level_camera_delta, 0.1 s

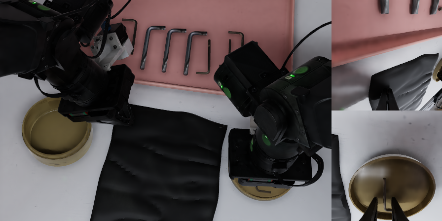R 149 686 232, 0 100 0, 100 0 -5, 17. L -40 683 320, 51 85 -10, 84 -52 -15, 0. Camera 701, 2 90 44, 100 -3 0

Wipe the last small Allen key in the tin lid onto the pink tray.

R501502500499501500483 L496504498499500503500
